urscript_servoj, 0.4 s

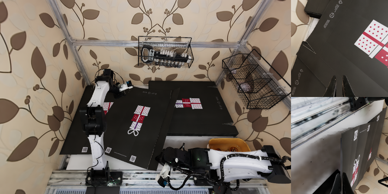R joints 81 68 44 -28 8 -81, 72 8 139, 25 60 -76, 26 71 65, 2. L joints -1 124 117 -63 29 69, 495 220 172, 32 -48 -82, -93 -31 -19, 9. Camera -123 79 885, 64 -1 -77, -1 -100 1
servoj([1.4201, 1.1825, 0.7736, -0.4901, 0.1434, -1.4096]) # right
rq_move(251) # right
servoj([-0.0091, 2.1563, 2.0493, -1.0938, 0.5062, 1.2024]) # left
rq_move(231) # left

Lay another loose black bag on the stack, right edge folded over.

servoj([1.1244, 1.3645, 0.8055, -0.2951, -0.2373, -1.8156]) # right
rq_move(255) # right
rq_move(233) # left
